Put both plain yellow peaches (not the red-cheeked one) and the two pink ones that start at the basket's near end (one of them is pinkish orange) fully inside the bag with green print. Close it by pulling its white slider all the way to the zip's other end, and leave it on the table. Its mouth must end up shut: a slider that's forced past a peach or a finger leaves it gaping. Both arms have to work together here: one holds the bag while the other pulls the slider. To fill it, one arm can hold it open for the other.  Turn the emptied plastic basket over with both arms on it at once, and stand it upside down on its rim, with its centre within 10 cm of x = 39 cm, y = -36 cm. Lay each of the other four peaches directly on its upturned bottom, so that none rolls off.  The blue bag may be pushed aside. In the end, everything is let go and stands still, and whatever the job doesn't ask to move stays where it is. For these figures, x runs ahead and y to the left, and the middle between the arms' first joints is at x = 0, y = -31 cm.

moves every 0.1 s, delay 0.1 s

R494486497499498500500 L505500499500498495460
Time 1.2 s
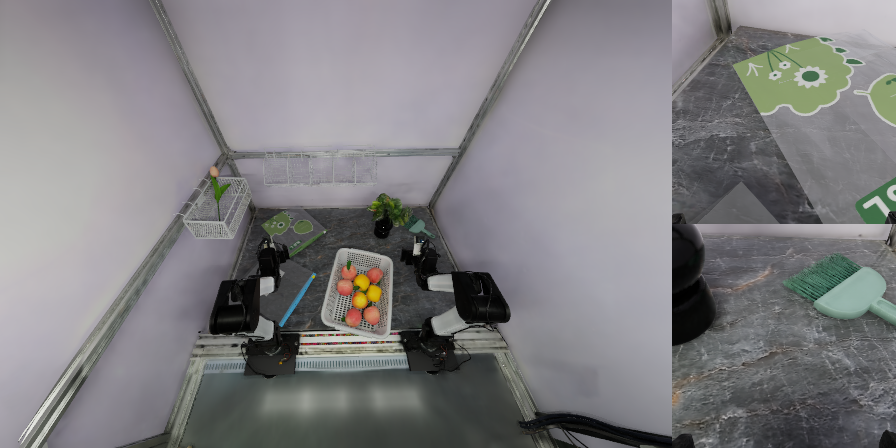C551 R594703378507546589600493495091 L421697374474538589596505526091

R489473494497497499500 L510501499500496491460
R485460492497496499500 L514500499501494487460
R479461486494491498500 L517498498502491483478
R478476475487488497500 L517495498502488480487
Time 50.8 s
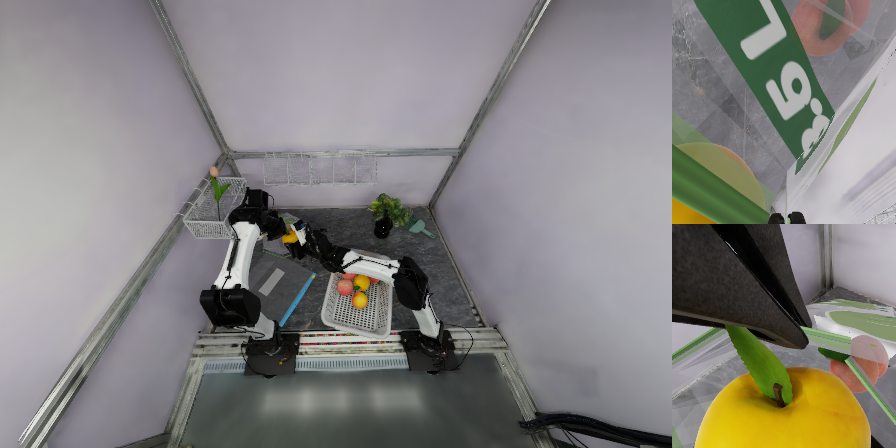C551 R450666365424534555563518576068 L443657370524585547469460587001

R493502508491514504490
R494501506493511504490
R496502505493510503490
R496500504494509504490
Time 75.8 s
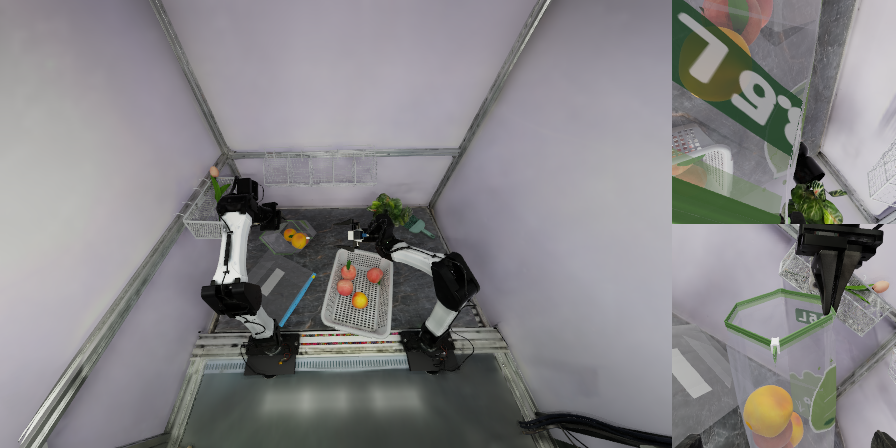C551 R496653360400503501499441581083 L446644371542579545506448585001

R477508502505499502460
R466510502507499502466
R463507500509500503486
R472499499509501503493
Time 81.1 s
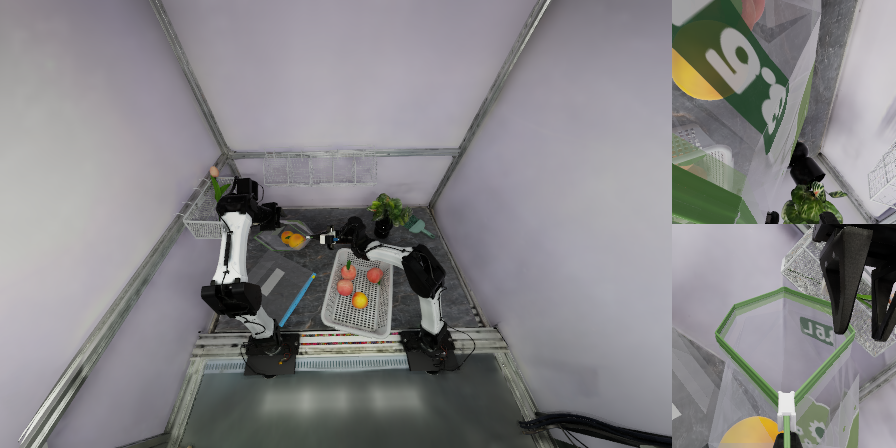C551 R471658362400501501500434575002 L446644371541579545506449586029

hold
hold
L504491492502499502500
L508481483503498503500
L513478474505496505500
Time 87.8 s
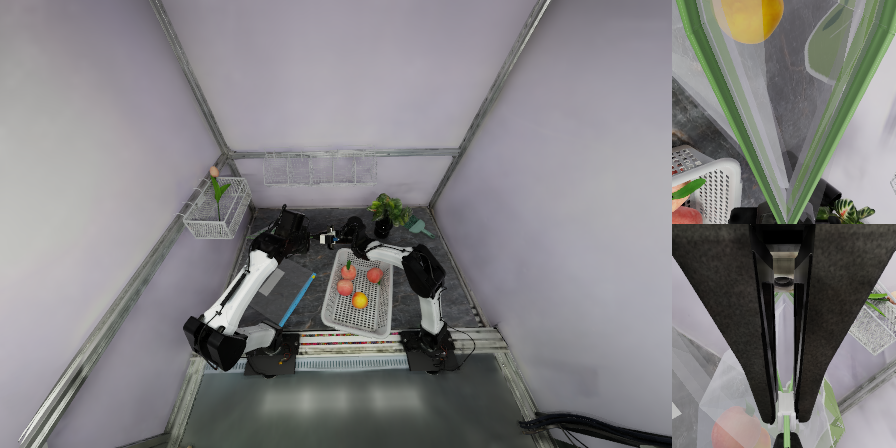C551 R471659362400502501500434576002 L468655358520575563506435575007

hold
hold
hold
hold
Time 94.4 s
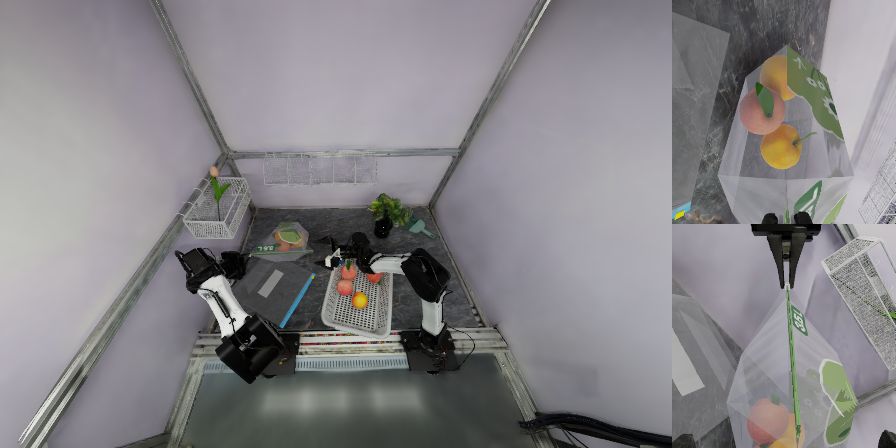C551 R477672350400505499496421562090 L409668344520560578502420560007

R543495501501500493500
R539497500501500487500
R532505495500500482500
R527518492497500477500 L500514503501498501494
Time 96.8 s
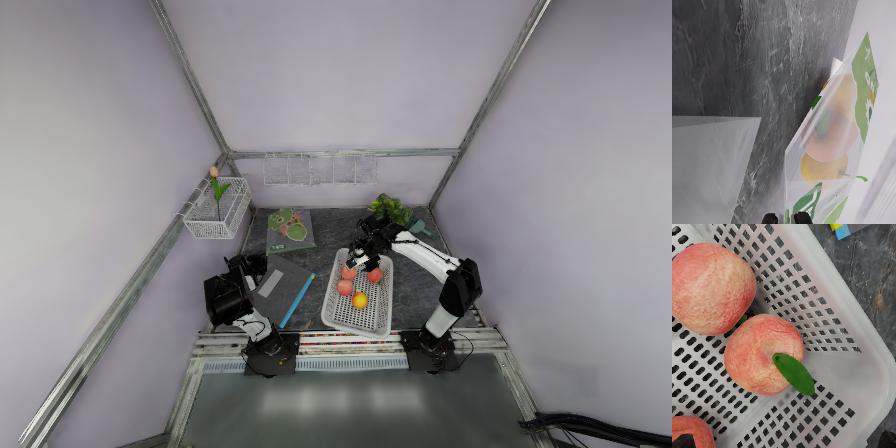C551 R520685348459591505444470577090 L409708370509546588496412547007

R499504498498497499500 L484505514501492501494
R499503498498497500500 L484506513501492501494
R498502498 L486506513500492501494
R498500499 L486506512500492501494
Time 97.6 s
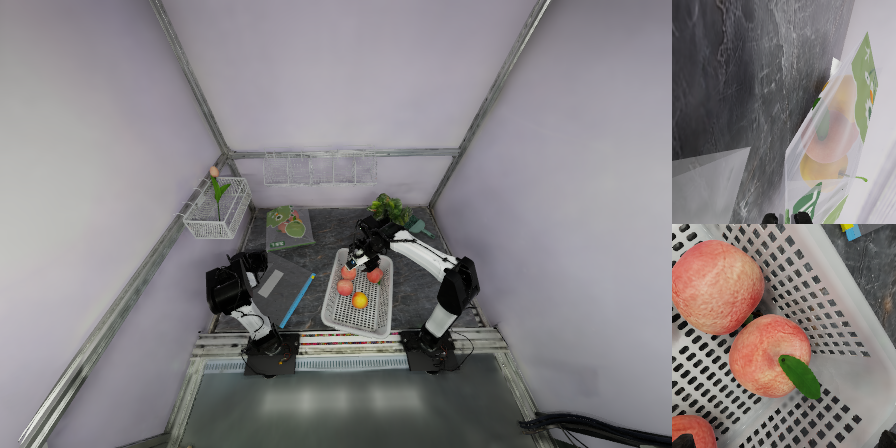C551 R519686348460592503441472576090 L407710374507545589496411545007

L488504504499494500494
L488504504499494500494
L489504503499494500494
L493503502499495500494
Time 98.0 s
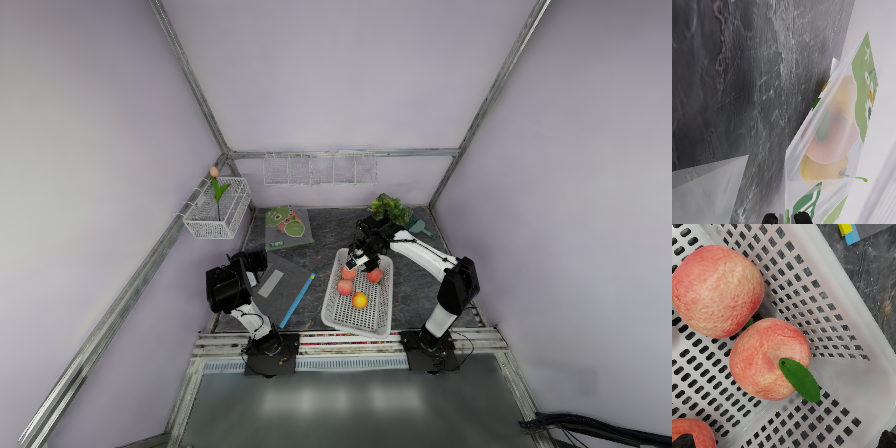C551 R519686347459591502441472576090 L406710375505545589495411545007

L495503500499497500494
L497503499
L499503499
L501502499
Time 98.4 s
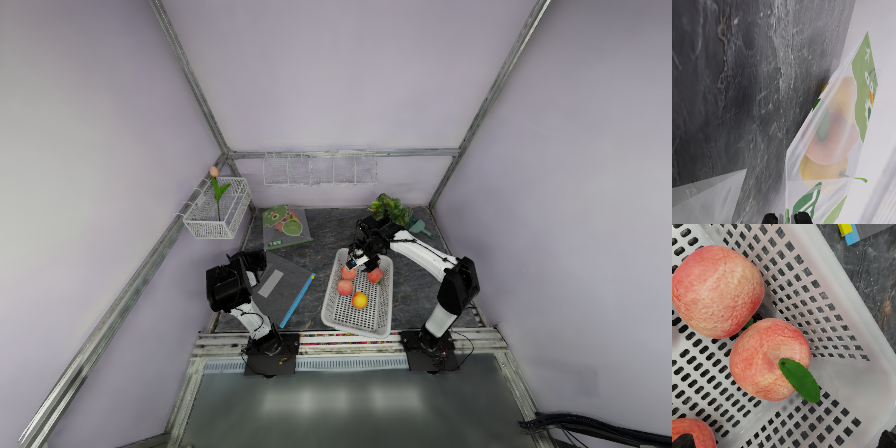C551 R519686347459591502441472576090 L404710375502545589493411545007

L501502499
L501502499
L501502499
L501502499
L501502499
L501502499
L501502499
L501502499
L501502499
L501502499
L501501500
L502501500
L502501499
R497513500 L501501499499500500529
R494526501 L501501499499500500529
R492538501 L501499500501501501521
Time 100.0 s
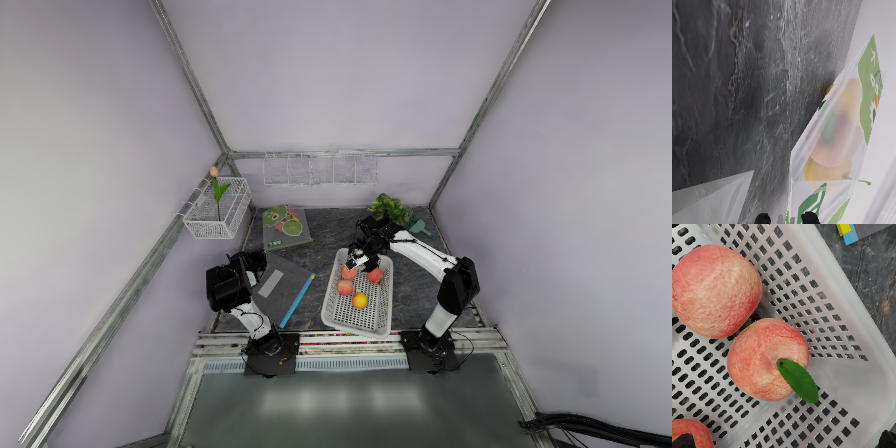C551 R519688348459591503441471576090 L404712375502547588492412547023

R489543501 L500492503504501502500
R487538502 L499480493505501502500
R487532504 L500470482505501502500
R489524505503502502500 L501465477505502502500
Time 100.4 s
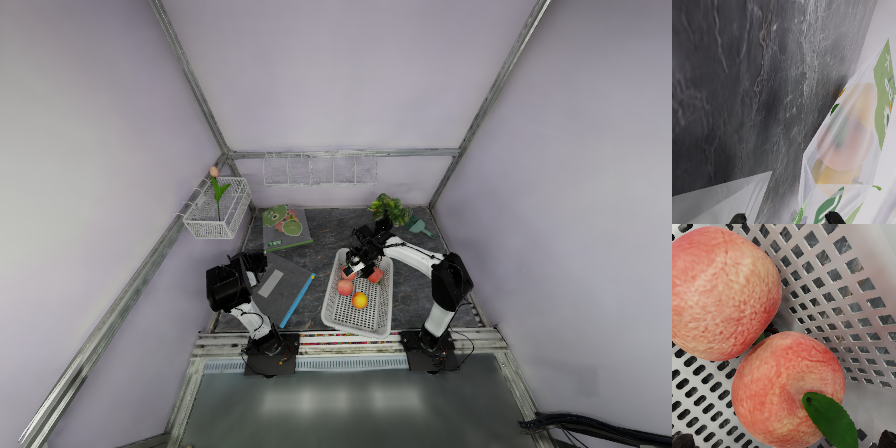C551 R517701346461592500440474576090 L405712373501549587491413549034

R490523505502502501500 L503456479504502502500
R491524504 L509457483502503501500
R491526503 L514460482
R495520501 L522465480497504499500
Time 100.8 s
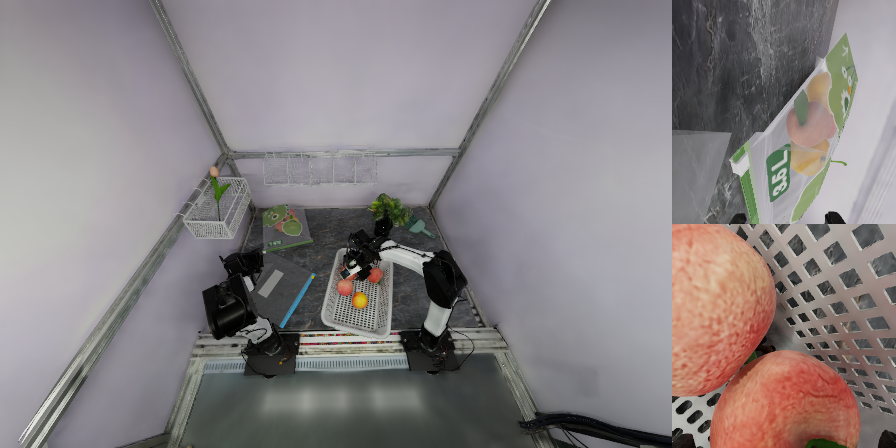C551 R514709347460591501440473575090 L405699367500545589494411545034

R497511501 L529470480494506498500
R498503502 L525479485494505498500
L529485485492507499500
L532491483489508500500
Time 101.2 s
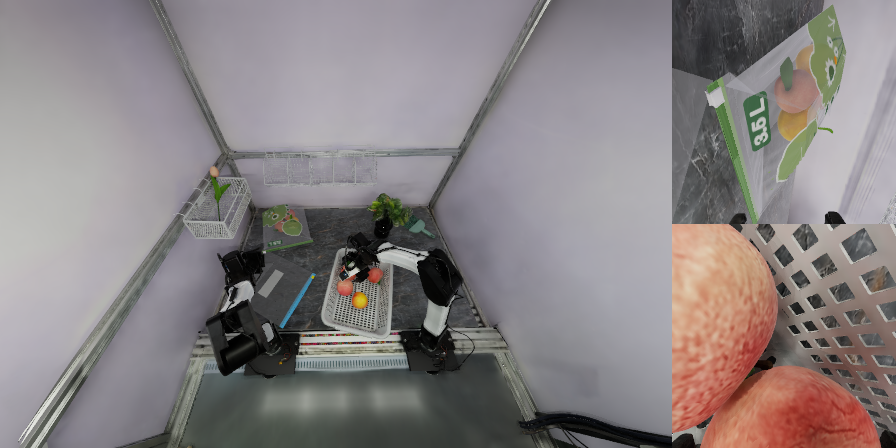C551 R513712348459591502441472575090 L412690362504548587495413548034

R501502499 L538490480488509500500
R501502499 L539485479489509501500
R502502499 L539487478489509502500
R502501500 L538489476488508503500
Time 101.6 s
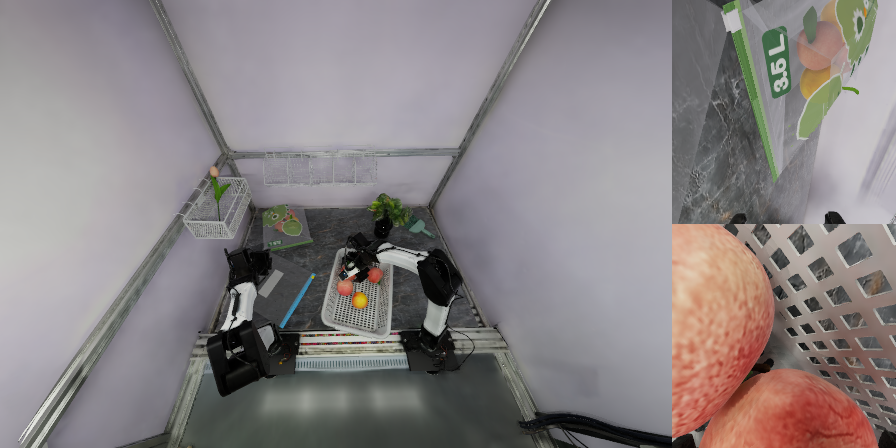C551 R513712348459591502441472576090 L424687357513558581501419558034

L537491475488508504500
L536491475488508504500
L535491475489508505500
L535492476489507506500
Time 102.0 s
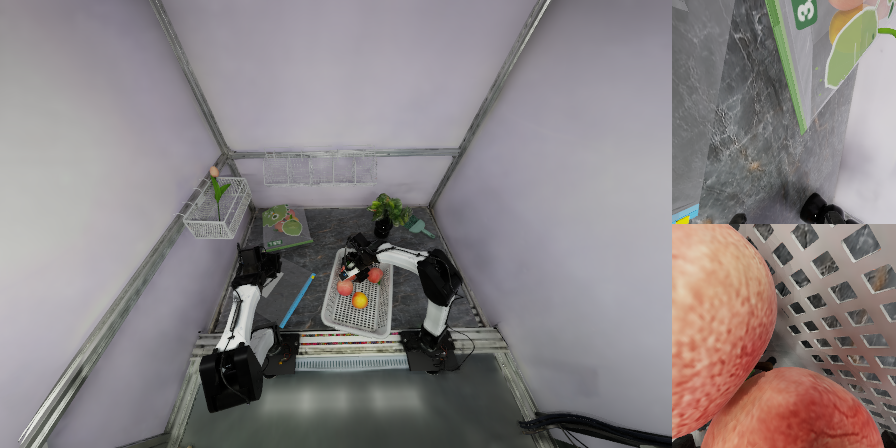C551 R513713348460592502441472576090 L439684350522569570514427567034

L534492476490506507500
L532491476491505507500
L530491477492504508500
L529491477493504509500
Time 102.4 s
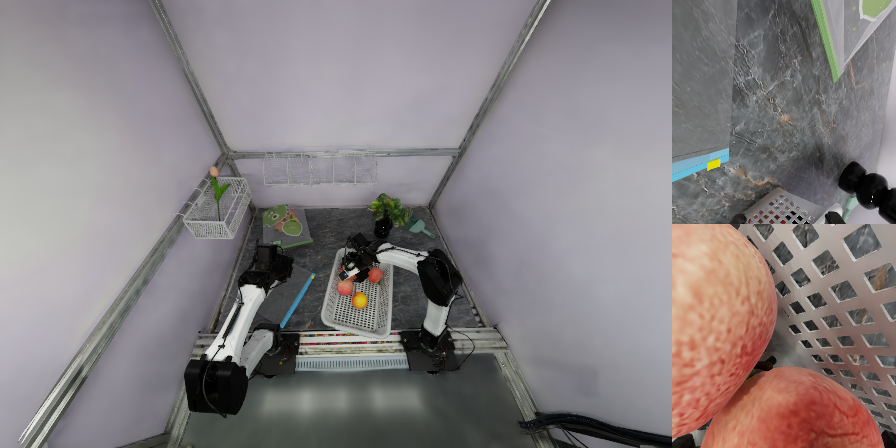C551 R513713348460592502441472576090 L451683344525576560527435571034

L529492478494504510500
L528493479494504510500
L525496481495503510500
L520496485496501509500
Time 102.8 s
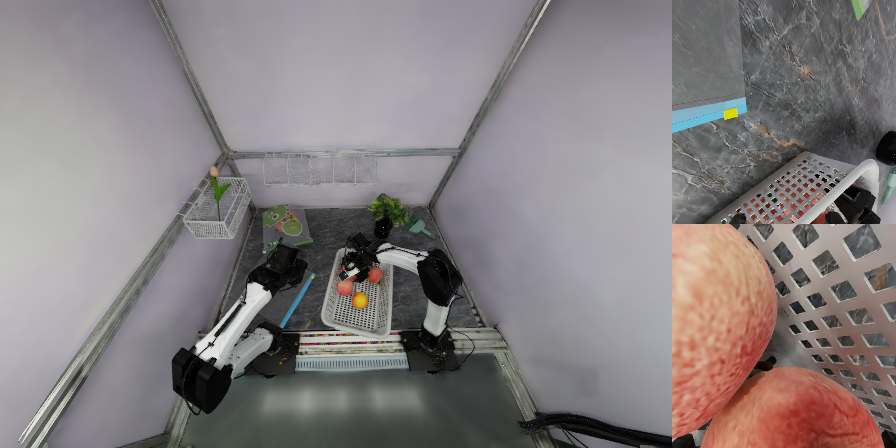C551 R513713348460592502441472576090 L465682337524583551543444571034

L514495488498499508500
L505494494499497505500
L503493495501497504500
L504493496501498504500
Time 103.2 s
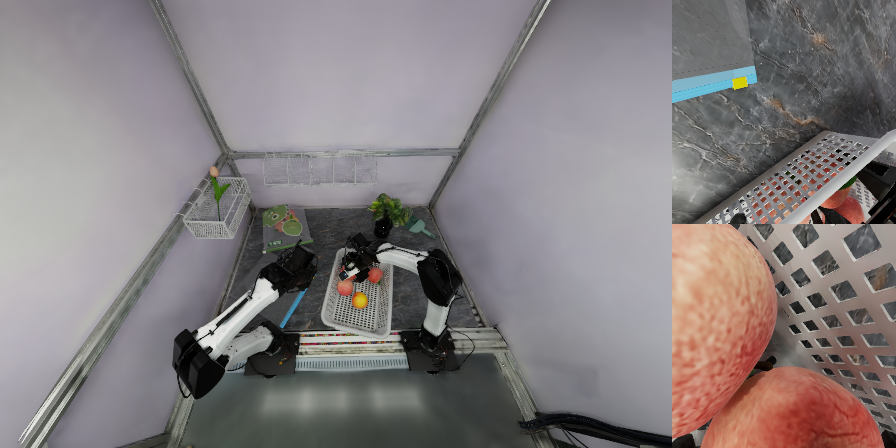C551 R513713348460592502441472576090 L471682333520587546551451570034

L507493495501499504500
L506493497501499503500
L503494497501498503500
L503493498501498502500
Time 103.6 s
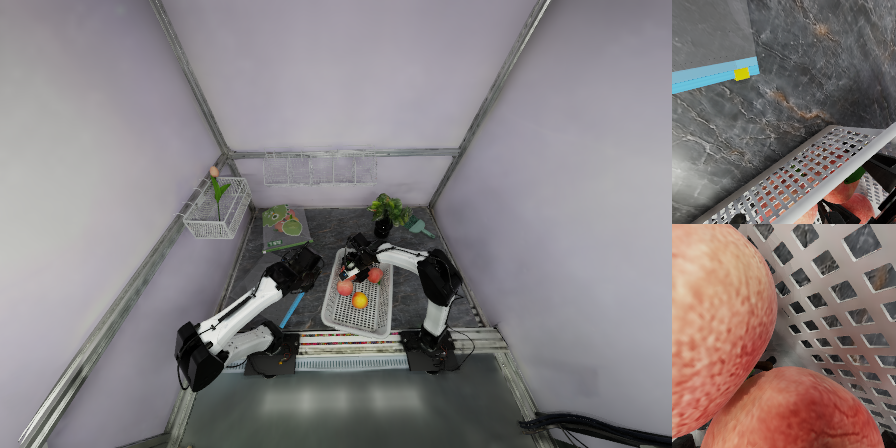C551 R513713348460592502441472576090 L474682332518587545555453569034

L504493497501499502500
L504493498
L502493499
L499493500
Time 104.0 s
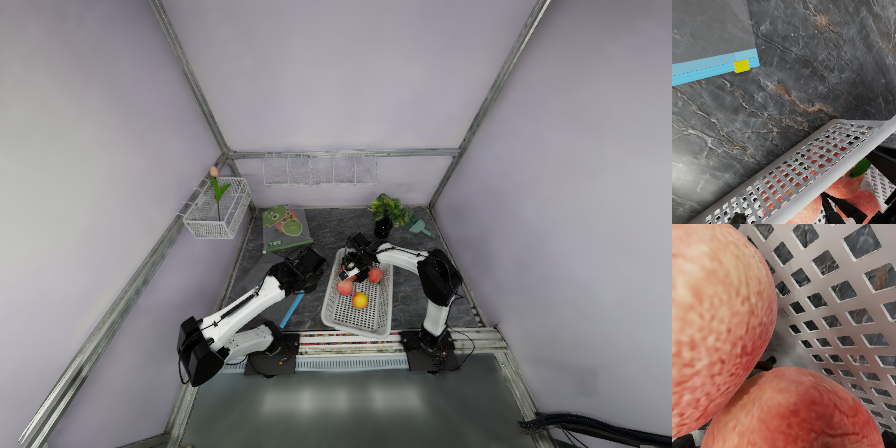C551 R513713348460592502441472576090 L477682330516588544558455568034

L497493501
L497493501
L498493501
L498493501
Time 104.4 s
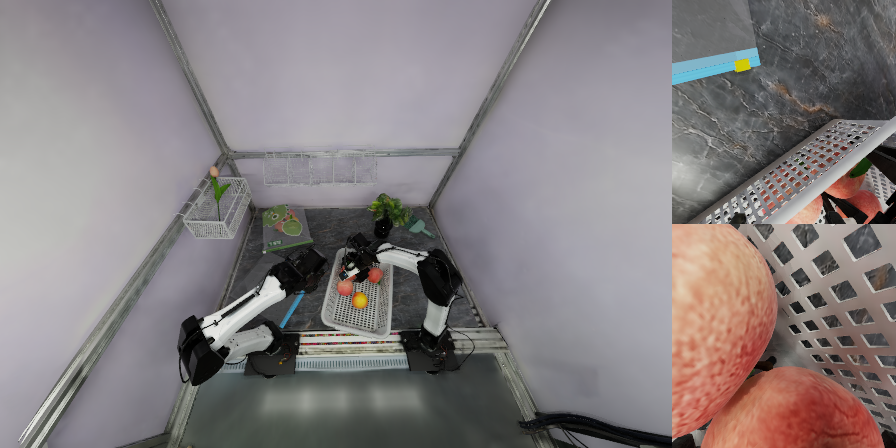C551 R513713348460592502441472576090 L477682330516588544557455569034

L498494501
L499496500
L499497500
L499497499
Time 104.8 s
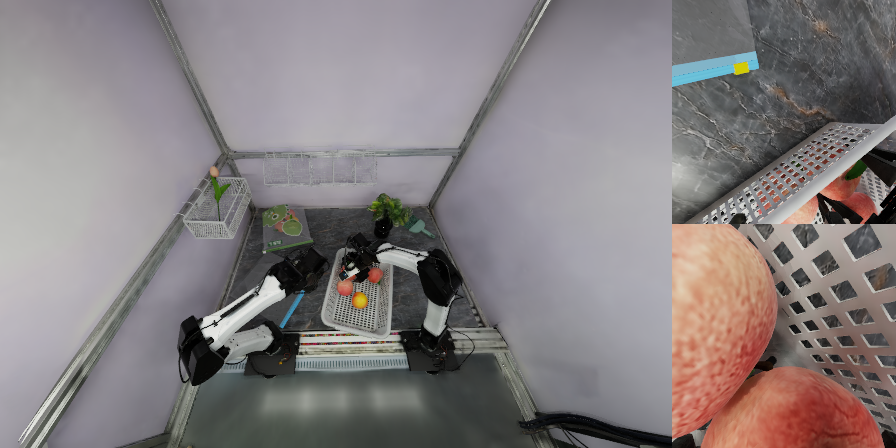C551 R513713348460592502441472576090 L476681331515588545556455569034

L500497500
hold
hold
hold
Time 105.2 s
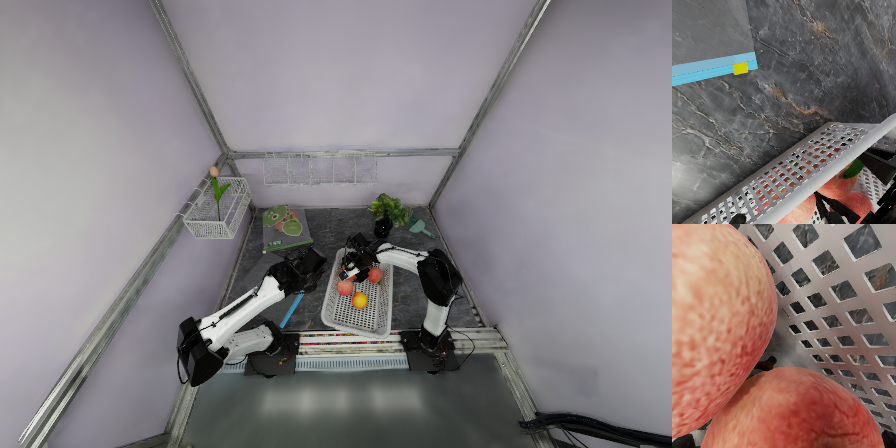C551 R513713348460592502441472576090 L476680330515587546556454569034

hold
R500500500500500500462 L500501500500501501540
R500500500500500500462 L500501500500501501540
R500500500500500500479 L500500500500501500538
R500500500500500500482 L500500500500501500517
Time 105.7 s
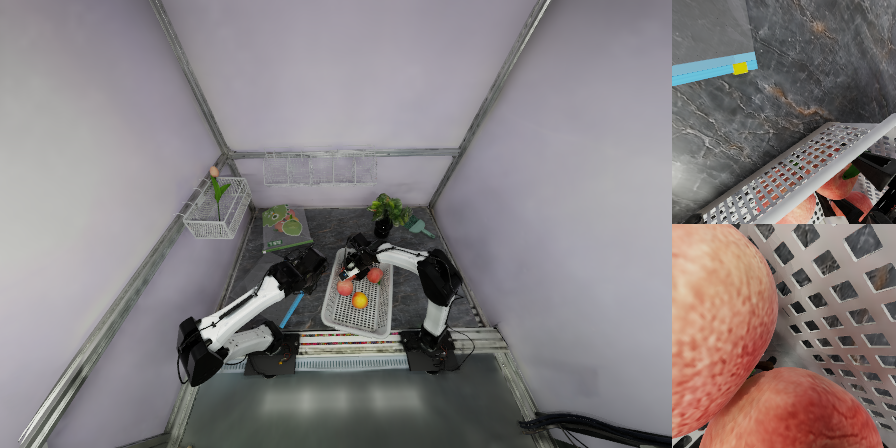C551 R513713348460592502441473576071 L476680330515587546556454569081

R500500500500500500482 L500500500500501500509
R500500500500500500482
hold
hold
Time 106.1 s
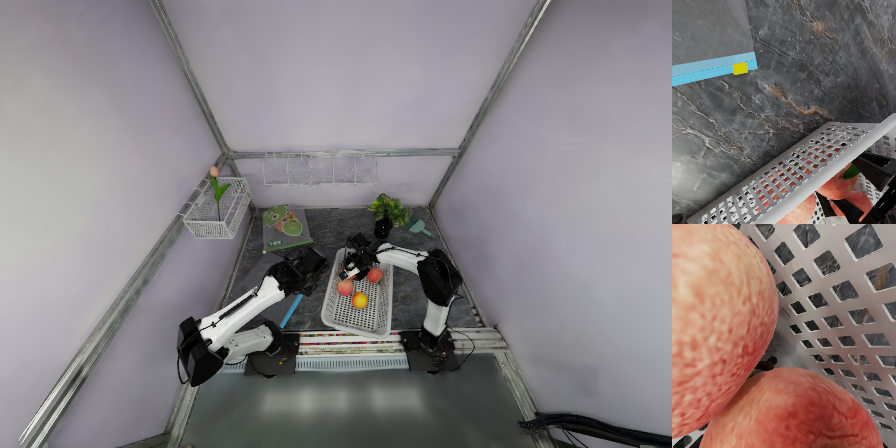C551 R513713348460592502441473576071 L476680330515587546556454569090

hold
hold
R503485500
R506470500
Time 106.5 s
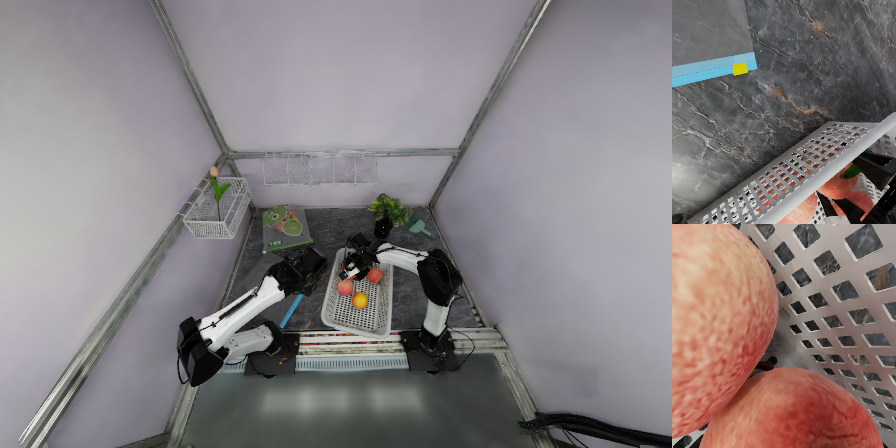C551 R513713348460592502441473576071 L476680330515587546557454569090

R508456501
R504459503502499502490
R506456504503500502490
R509458502
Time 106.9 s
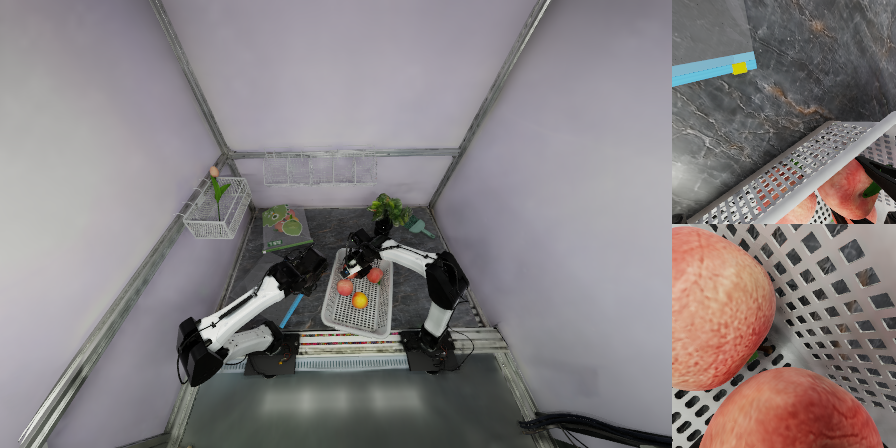C551 R515703347460592503441472576071 L476680330516587546557454568090

R511453501
R509461502
R512460500 L509501496500502503500
R516460497500501500490 L518501491500505506500
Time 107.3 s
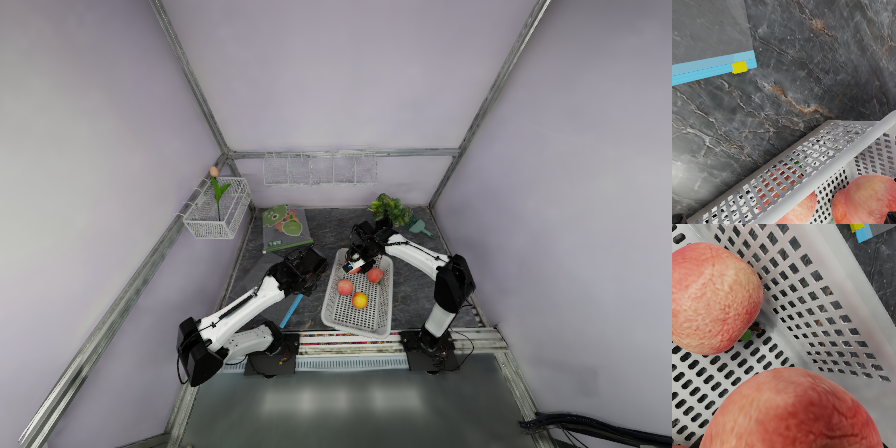C551 R517692347460591503441472576071 L477680330516587546557454568090

R518455497 L524502489499506508500
R526457495501505501490 L526503488500506511500
R534465490501508501490 L527504487501506513500
R542479485500510501490 L529505485502507514500
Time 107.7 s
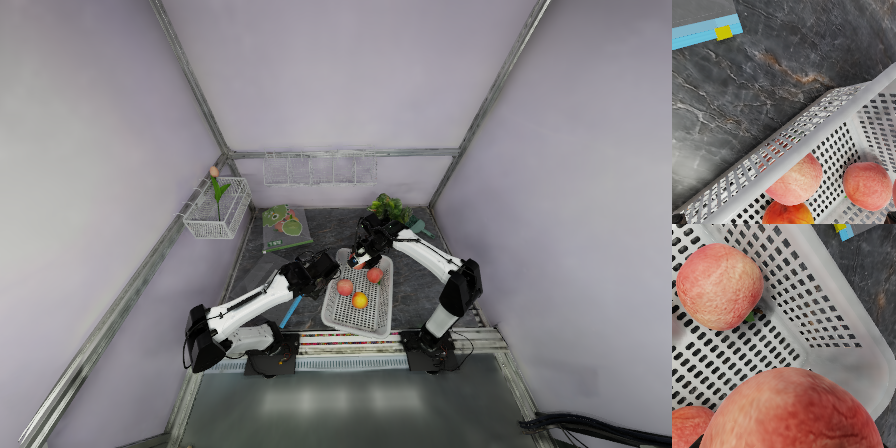C551 R524680347459591506444470578071 L488680325516589543569459560090

R545492483499512500490 L529506486504507515500
R544500484498513499490 L528507486505507515500
R542502486499514500490 L528507486507508515500
R541501488500514500490 L528507487508509515500
